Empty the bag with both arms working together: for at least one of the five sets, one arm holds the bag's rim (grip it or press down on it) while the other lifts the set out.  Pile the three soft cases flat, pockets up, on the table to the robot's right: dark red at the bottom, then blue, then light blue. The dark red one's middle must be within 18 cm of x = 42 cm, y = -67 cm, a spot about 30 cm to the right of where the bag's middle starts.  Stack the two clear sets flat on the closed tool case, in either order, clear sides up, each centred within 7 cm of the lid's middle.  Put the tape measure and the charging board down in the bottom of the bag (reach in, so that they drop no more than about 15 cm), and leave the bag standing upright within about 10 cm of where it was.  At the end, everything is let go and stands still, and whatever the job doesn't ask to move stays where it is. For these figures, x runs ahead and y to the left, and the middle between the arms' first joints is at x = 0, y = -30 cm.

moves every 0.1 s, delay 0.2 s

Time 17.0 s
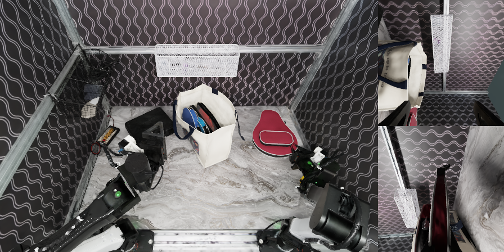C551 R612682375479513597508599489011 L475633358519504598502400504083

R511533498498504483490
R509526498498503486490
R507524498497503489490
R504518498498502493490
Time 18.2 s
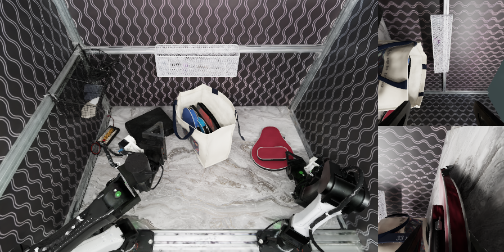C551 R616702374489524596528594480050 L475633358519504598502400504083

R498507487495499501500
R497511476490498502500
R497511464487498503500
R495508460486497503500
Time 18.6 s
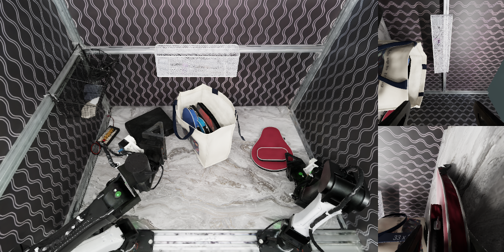C551 R616704372490527596528593476050 L475633358519504598502400504083

R485495475487495496500
R474485491488492490500
R457467512491487482500
R451456525493485477500
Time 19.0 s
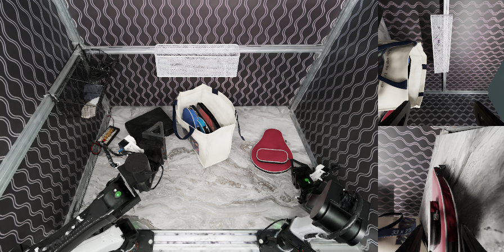C551 R616700364493534594533589470050 L475633358519504598502400504083

R447450530493485474500
R449451529493487472500
R449453528492489470486
R449454528492490469486
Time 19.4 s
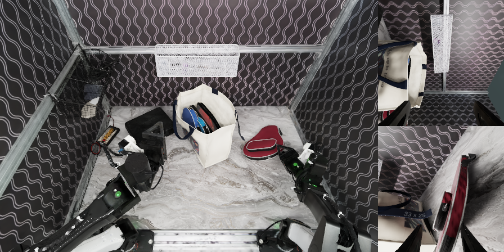C551 R597681374482536592561577482050 L475633358519504598502400504083

R447457529491490468492
R446462528491490467500
R442468528491490466500
R439471527492489466500
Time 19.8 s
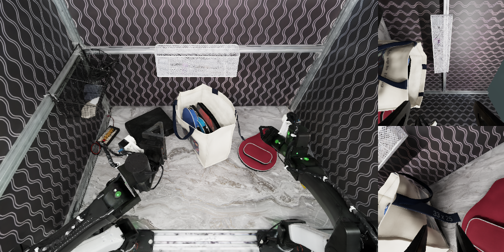C551 R574660387477542588583555496036 L475633358519504598502400504083

R434481528493488468500
R432489529493487470500
R429503529493487473500
R426512529493486476500
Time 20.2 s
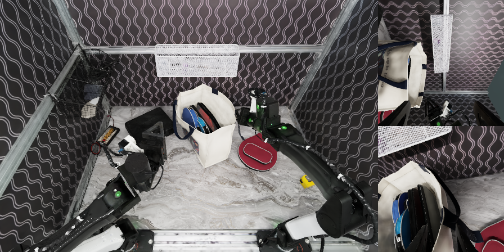C551 R547648400476551583595528511036 L475633358519504598502400504083

R426523526493485479500
R425528525494485482500
R432529522496486486500
R438529520497487489500
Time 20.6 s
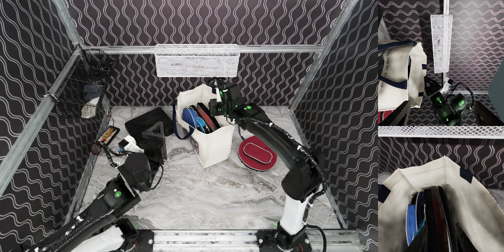C551 R518651413473558577596508528036 L475633358519504598502400504083

R454522513498490492500
R466516508499493495500
R483509499498496497500
R493503494498497498500
